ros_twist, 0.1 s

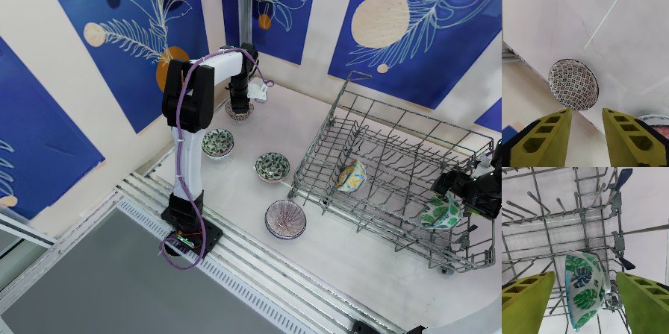R 426 -310 129, 31 -4 -95, -11 -99 0, 80. L 441 420 119, 26 21 -94, -73 -60 -33, 38. Camera -129 6 708, 49 31 -82, 54 -84 0

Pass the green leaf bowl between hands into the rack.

right_twist: {linear: {x: 0.010, y: 0.000, z: 0.002}, angular: {x: 0.00, y: 0.00, z: 0.00}}
right_gripper: {position: 0.080}
left_twist: {linear: {x: 0.000, y: 0.000, z: 0.000}, angular: {x: 0.00, y: 0.00, z: 0.00}}
left_gripper: {position: 0.038}
